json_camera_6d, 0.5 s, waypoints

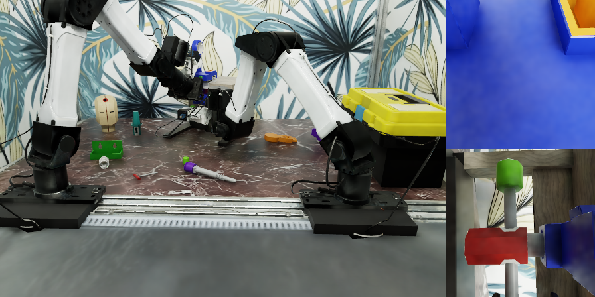R -27 -127 1159, -7 -33 94, 3 -94 -33, 32. L -82 -164 1129, 37 19 91, 90 14 -40, 26. Camera 354, 0 -95 -32
{"right": {"position": [-0.027, -0.127, 1.159], "rotation": [-0.997, -0.003, -0.078, 0.029, -0.945, -0.327], "gripper": 0.032}, "left": {"position": [-0.082, -0.164, 1.129], "rotation": [0.208, -0.970, 0.122, 0.904, 0.143, -0.403], "gripper": 0.026}}

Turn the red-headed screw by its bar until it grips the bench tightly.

{"right": {"position": [-0.030, -0.121, 1.163], "rotation": [-0.998, 0.016, -0.059, 0.003, -0.950, -0.311], "gripper": 0.032}, "left": {"position": [-0.082, -0.164, 1.129], "rotation": [0.208, -0.970, 0.122, 0.904, 0.143, -0.403], "gripper": 0.000}}
